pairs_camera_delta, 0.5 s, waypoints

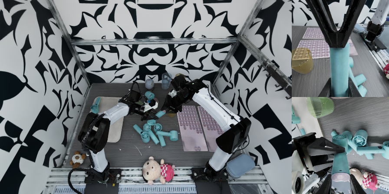R 110 77 766, -52 53 67, 84 47 28, 27. L 68 119 815, 92 36 17, -15 71 -69, 22. Camera 887, 0 -62 -78

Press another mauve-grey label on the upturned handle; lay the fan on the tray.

R: position x=-1 y=+1 z=+1 rotation rx=+0.0 ry=+0.2 rz=-0.1 grip=+15 | L: position x=+0 y=-1 z=+0 rotation rx=+0.0 ry=+0.1 rz=-0.1 grip=-11
